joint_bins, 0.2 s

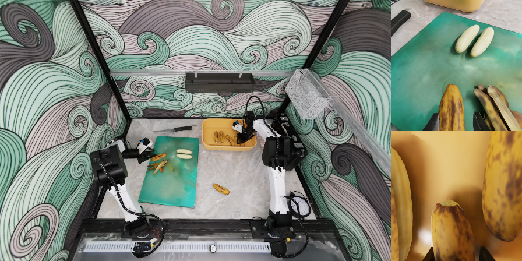R joints 4 144 124 -63 -9 -27, 515 -246 20, 14 17 -98, 53 -84 -7, 39. L joints 24 115 73 -48 59 90, 381 312 81, 34 -79 -50, -92 -40 0, 30. Camera -134 62 892, 65 0 -76, 0 -100 0

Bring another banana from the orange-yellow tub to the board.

128 127 122 133 128 128 108 128 128 128 128 128 128 86
